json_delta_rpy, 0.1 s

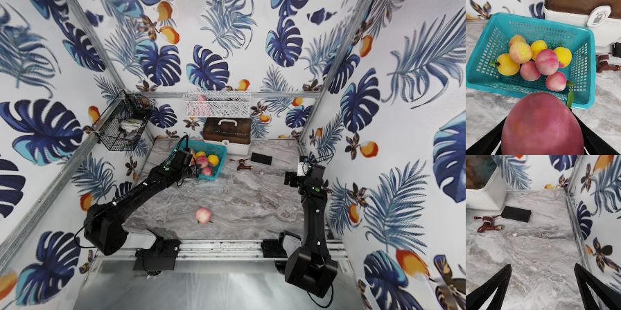R 299 -379 206, 75 -5 -66, -7 -100 -1, 93. L 348 166 184, 63 -6 -78, -5 -100 4, 71. Camera -126 -63 895, 63 1 -78, 0 -100 0

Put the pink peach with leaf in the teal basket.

{"right": {"grip": 1.00}, "left": {"position": {"x": -0.9, "y": 1.6, "z": 0.5}, "rotation": {"roll": 0.3, "pitch": 1.2, "yaw": -0.7}, "grip": 0.33}}
